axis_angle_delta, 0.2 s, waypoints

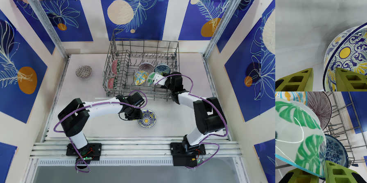R 441 -174 147, 86 34 -38, 49 -36 79, 5. L 179 -13 52, -1 -33 -94, -2 -94 33, 25. Camera -160 -20 960, 51 1 -86, -1 -100 -1

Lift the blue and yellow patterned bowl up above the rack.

right position: 0.1 -0.1 -1.1; rotation: -0.92 0.37 -0.17 9.4; gripper: 0.0
left position: 0.0 0.1 0.0; rotation: 0.99 0.15 0.00 0.5; gripper: 0.0
